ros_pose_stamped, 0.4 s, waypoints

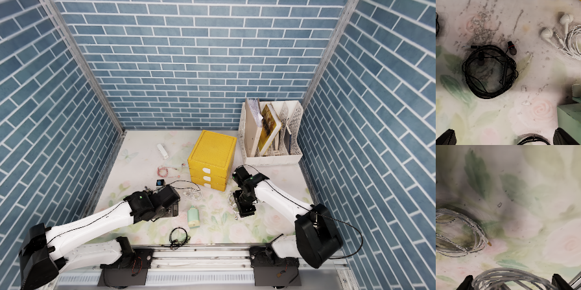R 185 -172 72, -2 16 -99, -97 -24 -2, 63. L 173 160 109, 38 0 -92, 6 -100 3, 81. Camera -117 -51 891, 64 -2 -77, -1 -100 2
right_pose: {position: {x: 0.1850, y: -0.1720, z: 0.0720}, orientation: {x: -0.784, y: 0.615, z: 0.059, w: 0.057}}
right_gripper: {position: 0.0635}
left_pose: {position: {x: 0.1729, y: 0.1604, z: 0.1091}, orientation: {x: 0.980, y: 0.034, z: 0.194, w: 0.009}}
left_gripper: {position: 0.0811}

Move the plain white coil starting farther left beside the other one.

right_pose: {position: {x: 0.1941, y: -0.2421, z: 0.0520}, orientation: {x: -0.753, y: 0.654, z: 0.066, w: 0.041}}
right_gripper: {position: 0.0219}
left_pose: {position: {x: 0.1421, y: 0.1008, z: 0.1291}, orientation: {x: 0.948, y: 0.063, z: 0.311, w: -0.013}}
left_gripper: {position: 0.0818}
